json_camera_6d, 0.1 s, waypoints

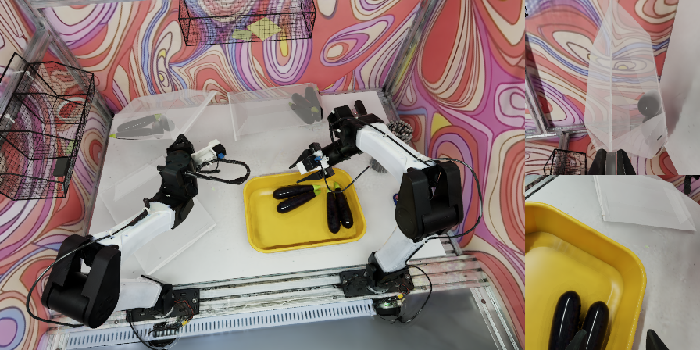R 101 -5 809, -79 45 42, -44 -89 11, 43. L -234 -101 815, -24 -76 61, 4 62 79, 7. Camera 865, -3 -50 -86
{"right": {"position": [0.101, -0.005, 0.809], "rotation": [-0.420, 0.095, -0.902, -0.444, -0.889, 0.113], "gripper": 0.043}, "left": {"position": [-0.234, -0.101, 0.815], "rotation": [0.971, -0.210, 0.115, 0.041, 0.618, 0.785], "gripper": 0.007}}

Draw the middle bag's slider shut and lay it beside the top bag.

{"right": {"position": [0.117, 0.004, 0.824], "rotation": [-0.483, 0.094, -0.871, -0.432, -0.890, 0.144], "gripper": 0.044}, "left": {"position": [-0.244, -0.149, 0.832], "rotation": [0.890, -0.415, 0.189, 0.078, 0.546, 0.834], "gripper": 0.000}}
